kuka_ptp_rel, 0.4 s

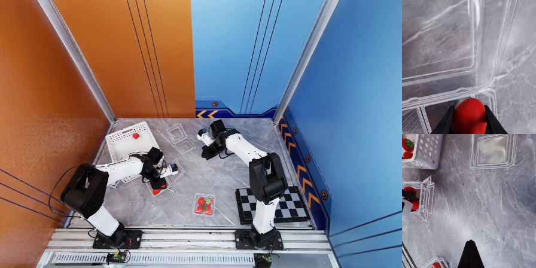R joints 24 107 83 -45 -27 -8, 365 -69 129, 12 54 -83, 62 -70 -36, 0. L joints -24 96 53 -40 15 36, 248 142 31, -1 -28 -96, -88 -45 15, 35. Camera -132 -66 892, 65 1 -76, 1 -100 -1

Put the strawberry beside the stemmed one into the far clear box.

R: GRIP(0.6)
L: PTP_REL {A1 -0.32, A2 -0.21, A3 -0.17, A4 0.33, A5 -0.56, A6 -0.18}
L: GRIP(50.1)
